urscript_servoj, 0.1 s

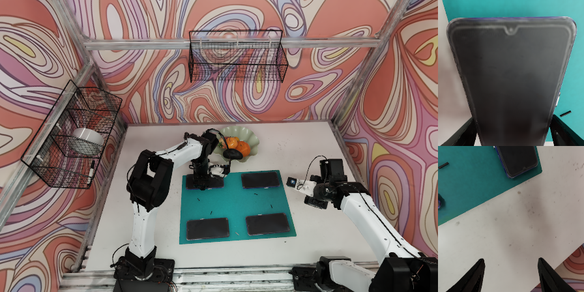R joints 4 68 45 -40 -1 -70, 277 -284 114, 45 5 -89, 86 -29 42, 59. L joints -25 119 89 -60 0 59, 351 137 36, -2 1 -100, -99 -11 2, 76. Camera -130 32 888, 62 4 -78, 6 -100 -1
servoj([0.0723, 1.1782, 0.7799, -0.6992, -0.0159, -1.2277]) # right
rq_move(96) # right
servoj([-0.4393, 2.0801, 1.5483, -1.0445, -0.0002, 1.0212]) # left
rq_move(51) # left

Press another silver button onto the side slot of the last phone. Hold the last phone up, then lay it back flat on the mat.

servoj([0.0716, 1.1782, 0.7799, -0.7001, -0.0166, -1.2274]) # right
rq_move(93) # right
servoj([-0.4409, 2.0956, 1.5277, -0.9960, -0.0095, 1.0107]) # left
rq_move(99) # left
